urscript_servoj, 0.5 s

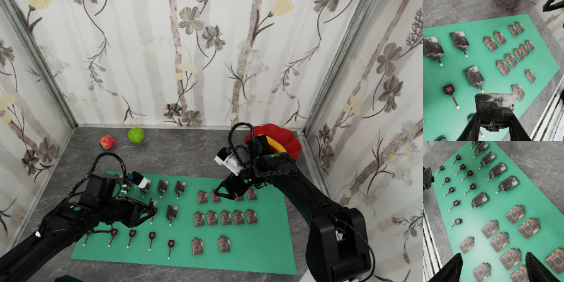R joints 17 96 76 -48 -38 -27, 327 -92 174, 9 67 -73, 80 -49 -35, 70. L joints -15 62 37 -25 33 -4, 246 142 146, 35 -66 -66, -52 -73 45, 33. Camera -99 -41 874, 67 -1 -74, 3 -100 4
servoj([0.2920, 1.6709, 1.3267, -0.8400, -0.6580, -0.4634]) # right
rq_move(68) # right
servoj([-0.2682, 1.0892, 0.6484, -0.4433, 0.5761, -0.0659]) # left
rq_move(166) # left

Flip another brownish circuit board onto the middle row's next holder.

servoj([0.2788, 1.8918, 1.4934, -0.9908, -0.3444, -0.8906]) # right
rq_move(70) # right
servoj([-0.3438, 1.3523, 0.8358, -0.6418, 0.3259, -0.1949]) # left
rq_move(195) # left
